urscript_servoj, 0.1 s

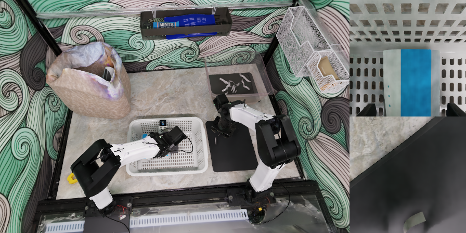R joints 15 104 61 -46 0 50, 299 -224 23, 3 1 -100, -58 -82 -2, 41. L joints -54 102 57 -30 -20 -51, 254 54 33, 43 1 -91, 0 -100 -1, 75. Camera -88 15 919, 49 -2 -87, -7 -100 -2
servoj([0.2594, 1.8131, 1.0679, -0.8069, -0.0050, 0.8734]) # right
rq_move(143) # right
servoj([-0.9392, 1.7873, 1.0016, -0.5296, -0.3524, -0.8973]) # left
rq_move(49) # left

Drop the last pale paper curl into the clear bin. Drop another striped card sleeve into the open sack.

servoj([0.2590, 1.8499, 1.0671, -0.7963, -0.0034, 0.8729]) # right
rq_move(219) # right
servoj([-0.9363, 1.7846, 0.9934, -0.5087, -0.3517, -0.8869]) # left
rq_move(113) # left
